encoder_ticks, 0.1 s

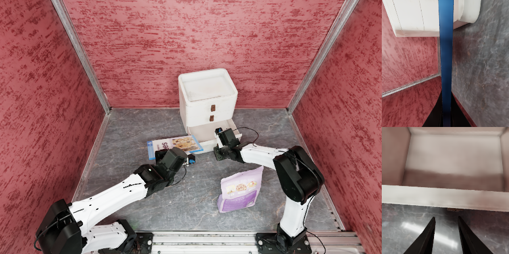R joints 30 109 64 -11 5 9, 403 -92 42, 52 20 -83, 34 -94 -1, 42. L joints -46 69 47 -24 -43 54, 299 163 191, 84 12 -53, -53 -6 -85, 9. Camera -123 60 879, 64 -1 -77, 0 -100 1
2389,3289,2773,1922,2101,2153,42,1528,2834,2581,1770,1556,2667,9

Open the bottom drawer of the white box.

2317,3198,2740,1908,2040,2051,42,1495,2944,2672,1758,1539,2617,0
